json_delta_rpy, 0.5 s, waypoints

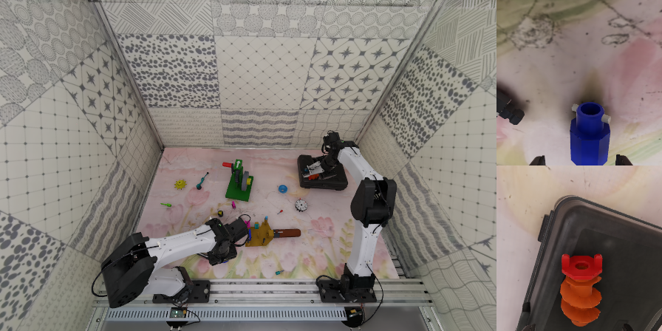R 475 -281 115, 24 6 -97, 93 27 25, 49. L 110 162 44, 0 2 -100, 33 -94 -2, 47. Camera -116 76 888, 64 -1 -77, 0 -100 2

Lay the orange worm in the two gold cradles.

{"right": {"position": {"x": 6.8, "y": 6.6, "z": -22.8}, "rotation": {"roll": 0.9, "pitch": -0.3, "yaw": -0.3}, "grip": 0.55}, "left": {"position": {"x": 2.6, "y": -5.5, "z": -20.7}, "rotation": {"roll": -1.3, "pitch": 0.5, "yaw": -0.4}}}
